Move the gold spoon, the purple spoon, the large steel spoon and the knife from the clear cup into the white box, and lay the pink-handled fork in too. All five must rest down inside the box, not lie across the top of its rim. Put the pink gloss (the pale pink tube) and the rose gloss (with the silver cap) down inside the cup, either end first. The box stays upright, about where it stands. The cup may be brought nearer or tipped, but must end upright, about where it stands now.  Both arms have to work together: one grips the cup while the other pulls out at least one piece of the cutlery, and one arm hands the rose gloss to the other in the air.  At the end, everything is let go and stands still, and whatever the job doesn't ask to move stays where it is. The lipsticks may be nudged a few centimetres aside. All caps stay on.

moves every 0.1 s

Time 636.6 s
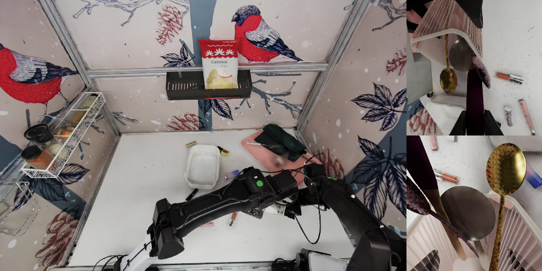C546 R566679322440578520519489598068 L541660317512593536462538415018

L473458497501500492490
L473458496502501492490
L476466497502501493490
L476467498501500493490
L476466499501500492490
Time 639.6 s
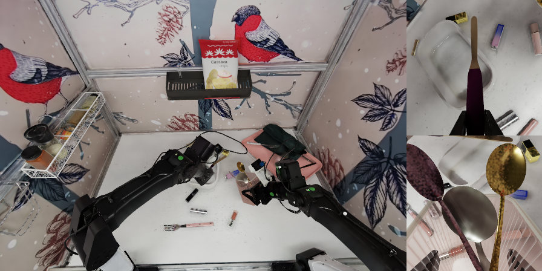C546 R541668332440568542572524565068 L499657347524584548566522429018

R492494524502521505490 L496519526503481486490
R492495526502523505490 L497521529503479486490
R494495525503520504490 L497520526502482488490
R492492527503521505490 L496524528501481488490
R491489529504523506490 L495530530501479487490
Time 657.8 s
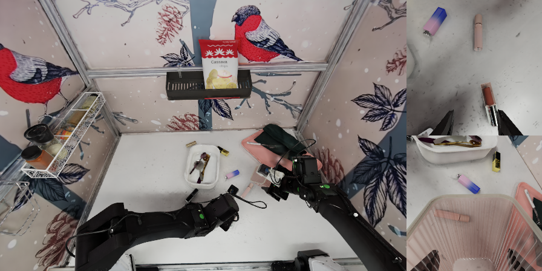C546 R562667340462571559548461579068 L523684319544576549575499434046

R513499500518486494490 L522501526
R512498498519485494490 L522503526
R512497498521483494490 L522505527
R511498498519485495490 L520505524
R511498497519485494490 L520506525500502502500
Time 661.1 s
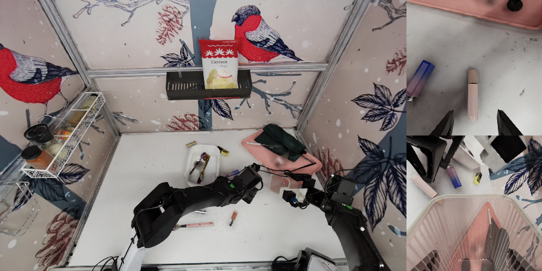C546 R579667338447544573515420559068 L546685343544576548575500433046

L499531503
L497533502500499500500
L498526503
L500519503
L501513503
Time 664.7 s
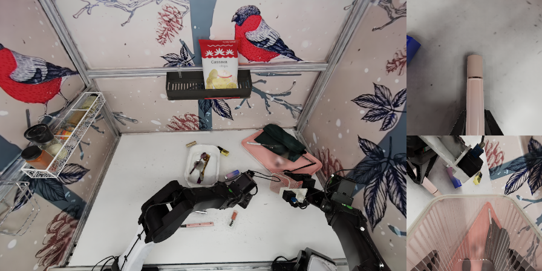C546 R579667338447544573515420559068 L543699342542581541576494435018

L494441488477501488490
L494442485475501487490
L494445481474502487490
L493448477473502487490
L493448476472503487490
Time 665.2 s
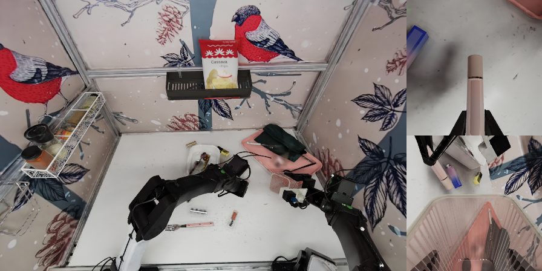C546 R579667338447544573515420559068 L540687341549585522577471443018

L493445476472503486490
L493443477472502486490
L492441475473502485490
L492440474473503485490
L492440473472503485490
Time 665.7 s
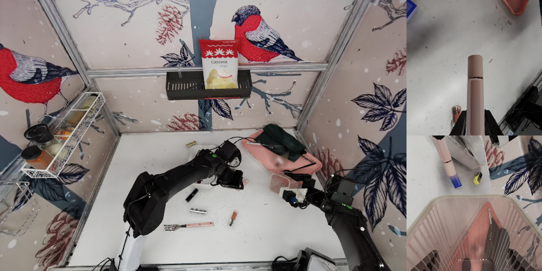C546 R579667338447544573515420559068 L536674337559581494573444460018

R487500506 L493442475475503486490
R473500513 L494447476477503487490
R465500517 L494454476479504489490
R475500514 L496462479484504490490
R485498515502505499490 L496465482486503491490
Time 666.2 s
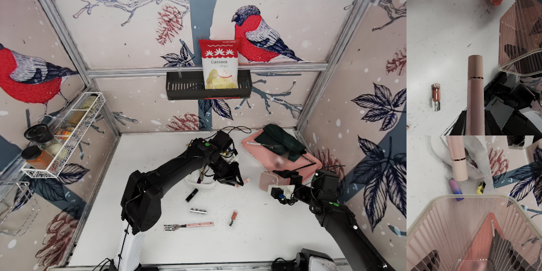C546 R568667341445545570513422561068 L534663334566571477567430475018

R488498515502505499490 L496470483487503492490
R485499514502504499490 L497470485488502492490
R487500512502503500490 L498471488490502492490
R491499511502503500490 L499474489491502492490
R493499509503503500490 L499474490493502493490
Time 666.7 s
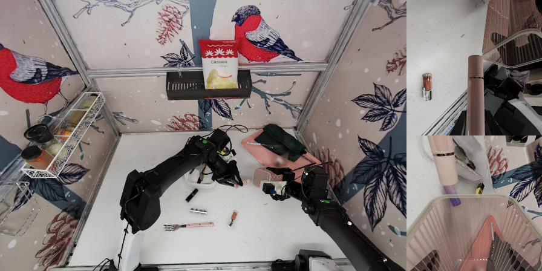C546 R563668345447546571514422561068 L533659332569567471565426482018

R493499508503502499490 L499475490493502493490
R492497508503502499490 L499476491494502493490
R492498507503501500490 L499477491493502493490
R492498507503501500490 L499477492494502493490
R495496506504501500490 L500478492495502494490
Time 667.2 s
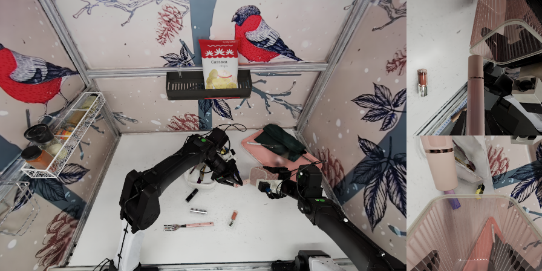C546 R560668346447547571514422562068 L532657331570564468563424485018

R497496505504501500490 L501480492496502494490
R498495504504501499490 L501482493496502494490
R498496503503501499490 L501483493496502494490
R498497503 L501483493497502495490
R498496503503500500490 L500485494498502495490
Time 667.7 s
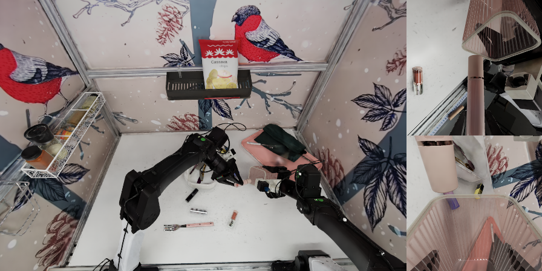C546 R559668347448546572514422561068 L532655330571561466561422487018

R499496502503500500490 L500488496499501496490
R499498501 L499492497
L499493498
L499495499
R500502499 L499496499
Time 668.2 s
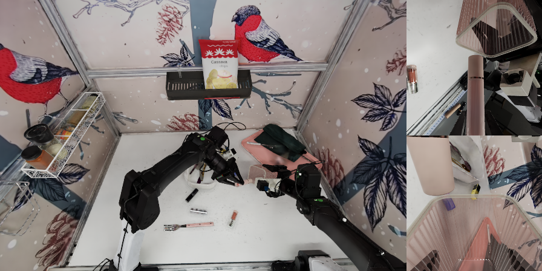C546 R559667348448544573514420559068 L533653329573559464559420488018

R500502499 L499496499
L499498499
hold
L499503500
L499504500
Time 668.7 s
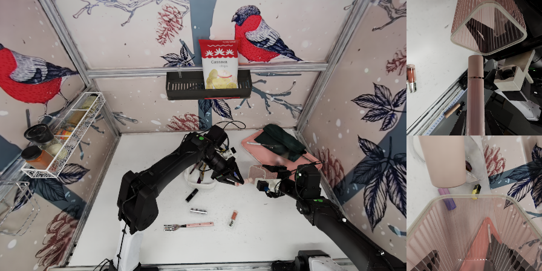C546 R559667348448545573514420559068 L532651329573558465558420487018

L500504500
L500504500
L500502501
hold
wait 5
L511503506
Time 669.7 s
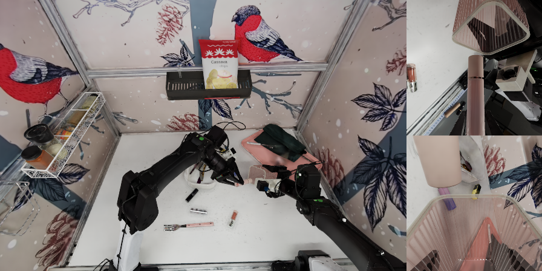C546 R559667348448545573514420559068 L532652329573559465558420488018

L521505511
L528510515
L529521515
L521523506497501503490
L519521505497501503490
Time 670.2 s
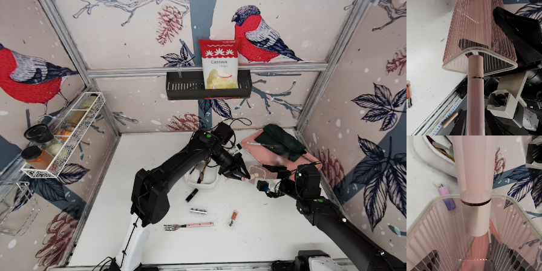C546 R559667348448545573514420559068 L540653335574558466557419487018

L517517505498501503490
L518516507
L513516502
L511518500498501503490
L511517500498501503490
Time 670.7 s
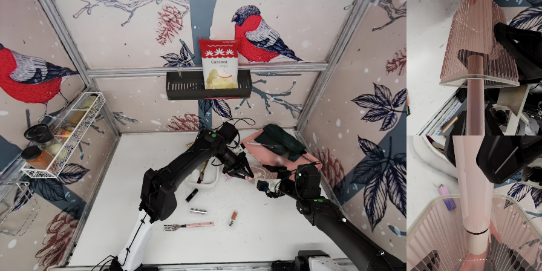C546 R559667348448545573514420559068 L544655338574558466558419487018

L512516502
L512517502
L511518501498500502490
L511518501498500502490
L510516500
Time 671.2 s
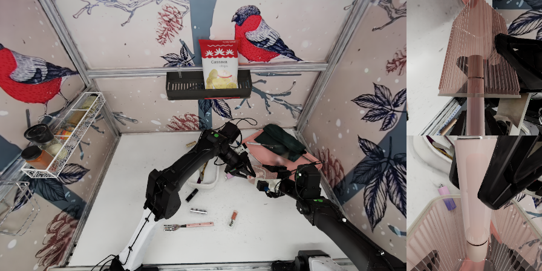C546 R559667348448545573514420559068 L546656339574558466558419488018

L510515500
L508514499
L507512499
L507511499
L507511499
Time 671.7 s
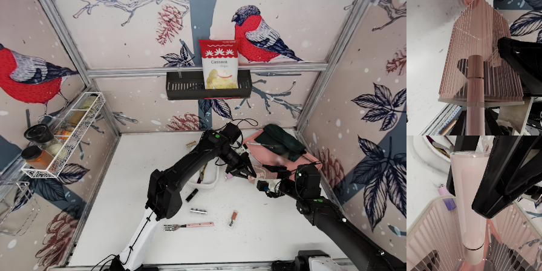C546 R559667348448545573514420559068 L547658339573558465558420488018

L506510499
L504507500
L502503502
L500499502
L500498502
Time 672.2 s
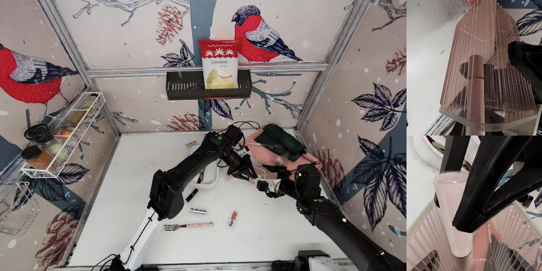C546 R559667348448545573514421559068 L549661339573559465559420488018

hold
hold
hold
hold
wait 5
L499501499500500501517
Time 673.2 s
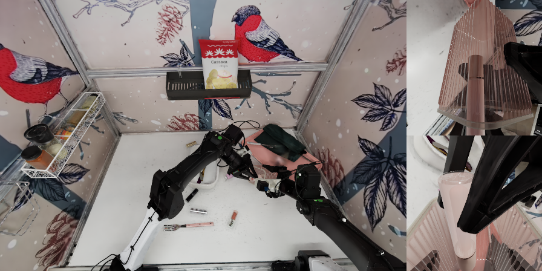C546 R559667348448545573514421559068 L549660339573559465558420488018

L499501499500500501517
L499501499500500501514
hold
hold
hold
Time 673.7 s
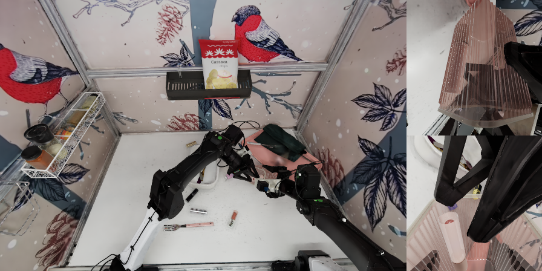C546 R559668347448545573514421559068 L549660339573559465559420488033

hold
hold
L489492498
L477483496
R506488507501504505490 L466477491502501500500
R512478514501507509490 L459464490505500499500
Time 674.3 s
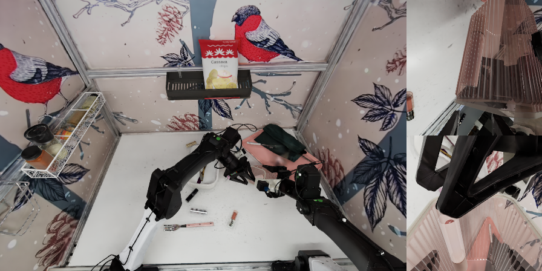C546 R559668347448545573515421560068 L545663337570561463562422490033

R519482522501512515490 L467466489513499499500
R524486529502515519490 L478479487518499501500
R525493532503516521490 L488496486521499503500
R525497531504516522490 L496506489523499504500
R525498530504516522490 L499509491524499504500
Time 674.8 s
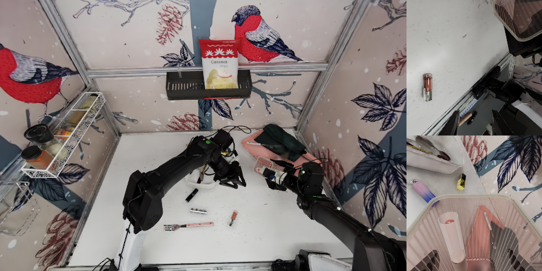C546 R568669357455538581544430557068 L534661330565571473569430480033

R526496531505517522490 L499506494525498504500
R527492532507518522490 L498503496526496503500
R529492532507519522490 L498501497527496503500
R531493532507520522490 L499501497526495503500
R533493532506521521490 L499501499526495503500
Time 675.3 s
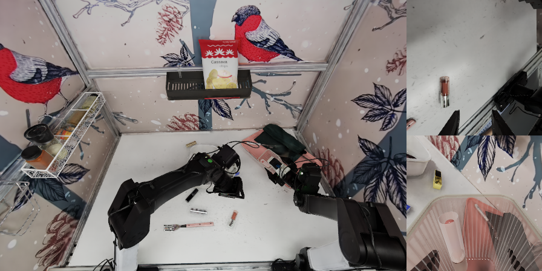C546 R574673367463529588568444547068 L532669324557582490575444465033

R534493532507521521490 L498502499525494503500
R536490534507521521490 L497503499525494503500
R537487536508522521490 L498502499525494503500
R538485536509522520490 L498501499525494502500
R538487535508523520490 L498500500525493502500
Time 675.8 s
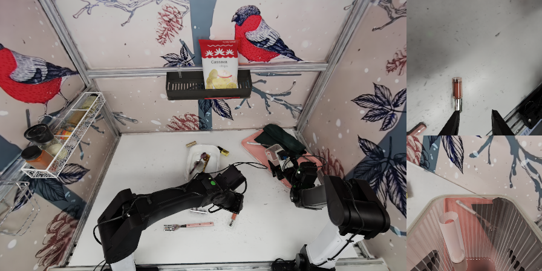C546 R584678379479523595590467528068 L530678318546588513581464453033

R539491534507523521490 L497500500525493502500
R539494532506523521490 L497499500525493502500
R540495532506523521490 L497499500525493501500
R538502528505522520490 L496498500525493501500
R535507525505520517490 L496496502523493500500
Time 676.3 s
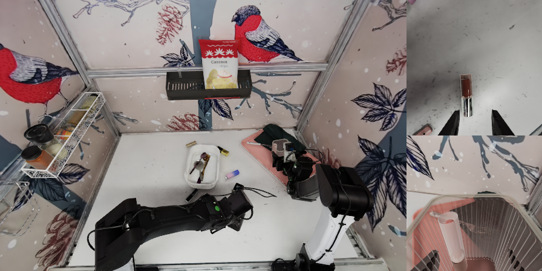C546 R592680390494520598599489508068 L529684313537587533583484447033

R529508518505516513490 L498492505519493498500
R522509511505512508490 L498490506518493497500
R517505507506508504490 L498491505516493497500
R514502506506506501490 L497493503514494498500
R513500506507505500490 L498493502512495498500
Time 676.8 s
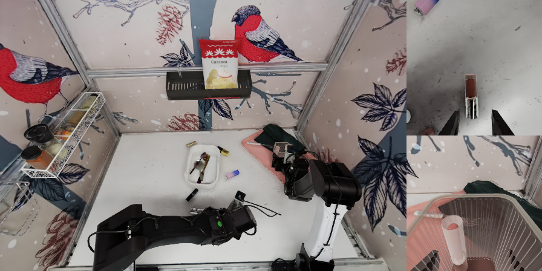C546 R597689393503522598600500497068 L528687311533581549585498447033

R512498505507505499490 L498494503511495498500
R512497505507504499490 L497494504508495498500
R512497505506504499490 L497495504506496498500
R511500505505504499490 L497496504505496497500
R511502504504504499490 L498496504504497497500
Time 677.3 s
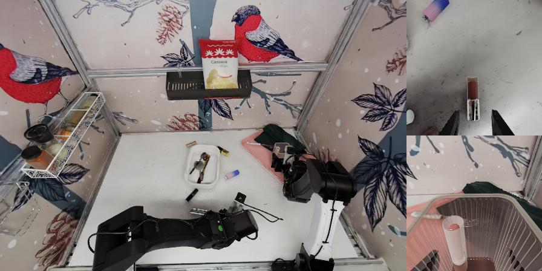C546 R597690394503518598600500497068 L528686311531578555586501449033

R511502503503504499490 L498497503503497497500
R510502502502504499490 L498496503503498497500
R510502501501504499490 L499496502502498498500
R510502501501504500490 L500495501
R510502501501504500490 L501493501
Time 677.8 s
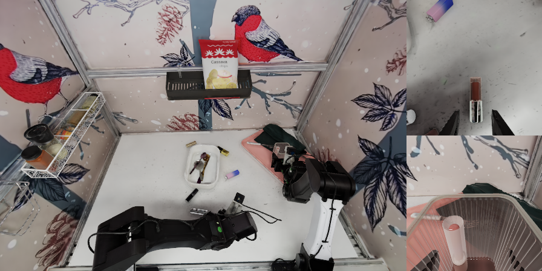C546 R597690394503516599600500497068 L527687312531576557587502451033

R510502502501504499490 L501494500
R510502501500503499490 L501495500
R508502501 L501495500
R505501500 L501497500
hold
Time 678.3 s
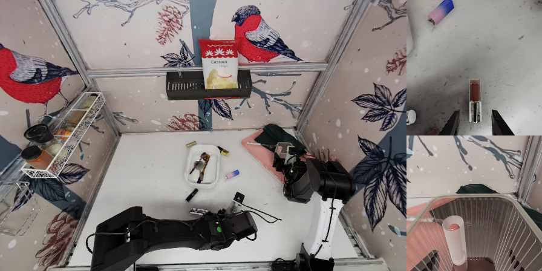C546 R600690394507515599600500493068 L527686312531576557587501451033

R498502500
R498501500
R498501500
R498502500
R498502500
R498501500
R499502500
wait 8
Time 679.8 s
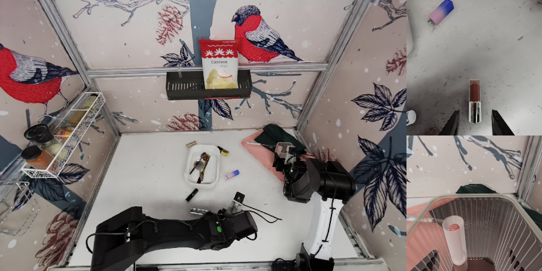C546 R600690395507516599600500493068 L527685312532575557587501451033

R500501499500500500521 L500513500500499500513
R500501499500500500521 L500525500500498500513
R500501499500500501517 L500533500500497500507
L497542499500497501500
R498492488 L496542499500498502500
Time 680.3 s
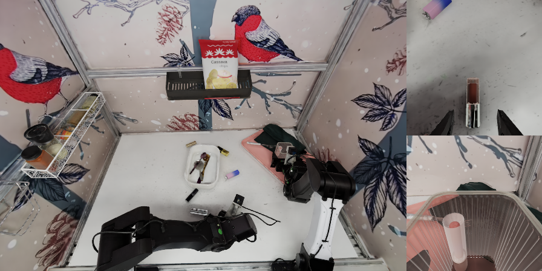C546 R600691394507517598600499493088 L528691312532576557588500452046

R497485477 L497537500
R497478469 L499531501
R499464473505500500500 L498528501
R500460480507500499500 L497527501
R501470488506500499500 L496522501
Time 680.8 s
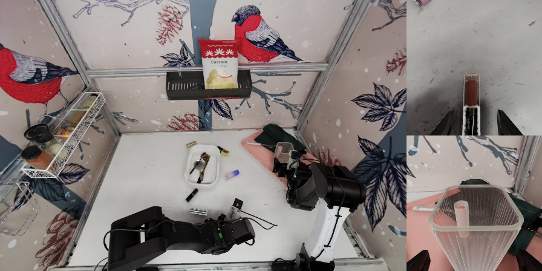C546 R599688385507520598600500493088 L528698312532575557588499452046

R500479489504500500500 L495518501
R500483489503500500500 L494516500
R500481487503500500500 L493516500501498503500
R500479489504500500500 L492516500500498503500
R500480490504500500500 L492516500500498503500
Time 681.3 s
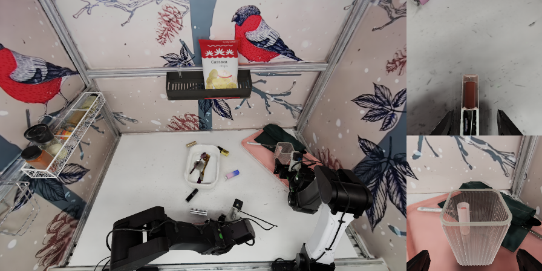C546 R599685381507519598600500493088 L529699312533575558588498452046

R500483490504500500500 L493514500500499503500
R500484490503500500500 L496508500
R500484492503500500500 L499502501
R501484494504499500500
R501486496504499500500
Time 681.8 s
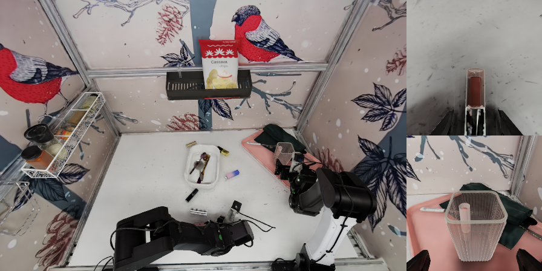C546 R598683378507519598600500493088 L527702312530575558588501453046

R501489497503500500500
R500488498503500500500
R500488498503500500500
R500488498503500500500
R500489498503500500500
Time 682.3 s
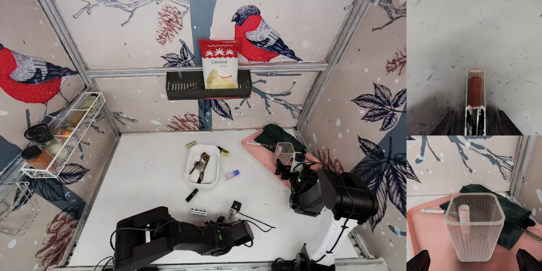C546 R599682377507517598600500493088 L527703312530575558588501453046

R500493499
R500497499
hold
hold
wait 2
R500484500501500500472 L500500500500500500462
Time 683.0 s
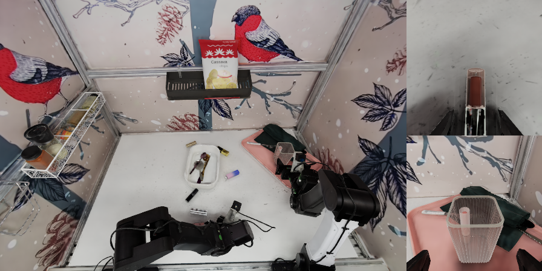C546 R599680377507517598600500493082 L527703312530575558588501453037

R500469500501500500472 L500500500500500500462
R500463500500500500484 L500500500500500500480
R495464500496498502500 L500500500500500500489
R491473501491496503500 L500500500500500500489
R490482501488495504500 L500500500500500500489
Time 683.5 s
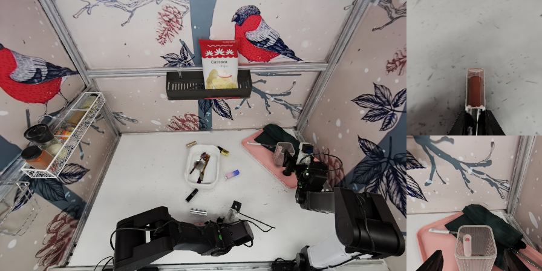C546 R598661376506511599600499494060 L527703312530575558588501453020

R481491499484492505500
R473502497480488507500
R469509496478487508500 L500485505502502499490
R466510495479486508500 L500471509505505498490
R469511495480487507500 L500462511506506497490
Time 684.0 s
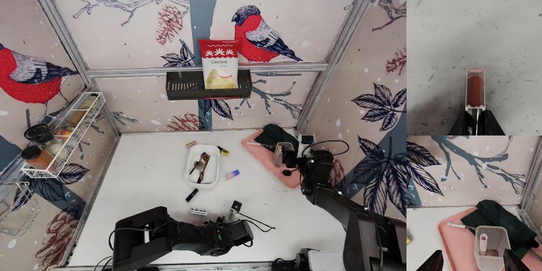C546 R591655375493526596600505506060 L527701312531575559587502451020

R467509493480486507500 L502457520510510493490
R464504492480485507500 L503459529513514491490
R460499491480484508500 L504465533515517490490
R458497490480483508500 L509463534517520489490
R458499488479483508500 L517457533519523486490
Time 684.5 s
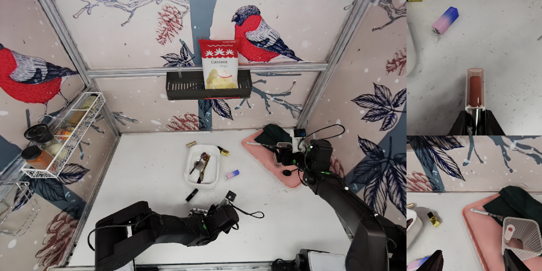C546 R581652373477541588597513519060 L522694322540567562582505442020

R458500486478483508500 L520450533520524484490
R458502485478483508500 L521447533521525483490
R458504486477482508500 L521445532522525482490
R459508485476482508500 L520445530523526482490
R459508485475482508500 L519446528523526482490
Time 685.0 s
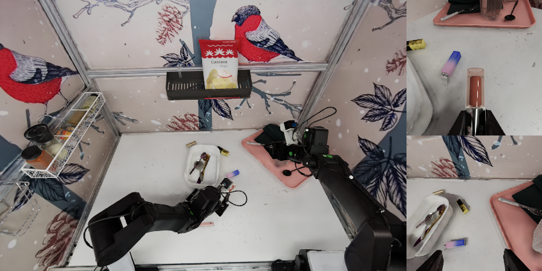C546 R567646370456555571590528534060 L523684338563548562567508426020

R459506483476482507500 L518449527524526483490
R458503482477481507500 L517454525523526485490
R459503481477481507500 L517455524523527486490
R459503480477481507500 L517450525524527485490
R469506483482486505500 L517452516521522486490
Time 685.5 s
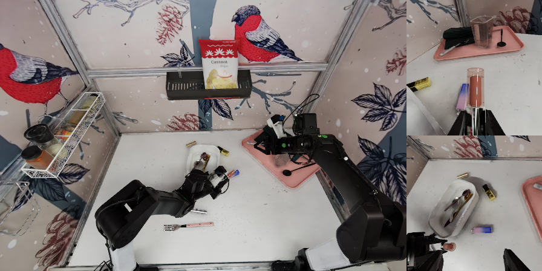C546 R554643367440563549580543542060 L523676351580528553551515415020

R471506482483486505500 L515455512520521487490
R474505483484487505500 L514460509519520489490
R473501487485487505500 L513462511518519489490
R478503489488489504500 L508467508515514491490
R480504488488490504500 L507469505514513492490
